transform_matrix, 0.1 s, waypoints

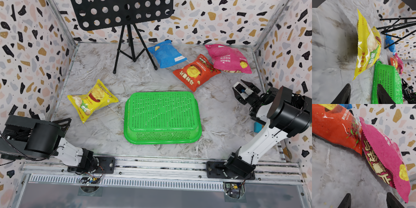R 408 -387 73, 88 40 -25, 45 -60 66, 49. L 156 417 101, 85 -35 -40, 20 -49 85, 42. Camera -138 11 851, 48 2 -88, 4 -100 0
right matrix: -0.114 0.453 0.884 0.408 0.699 -0.596 0.396 -0.387 0.706 0.663 -0.248 0.073; gripper: 0.049
left matrix: 0.494 0.200 0.846 0.156 0.799 -0.488 -0.351 0.417 0.342 0.850 -0.401 0.101; gripper: 0.042

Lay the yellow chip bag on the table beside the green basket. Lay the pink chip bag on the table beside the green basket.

right matrix: -0.327 0.166 0.930 0.459 0.917 -0.183 0.355 -0.385 0.229 0.969 -0.092 0.092
left matrix: 0.466 0.177 0.867 0.159 0.817 -0.463 -0.344 0.418 0.340 0.869 -0.360 0.115
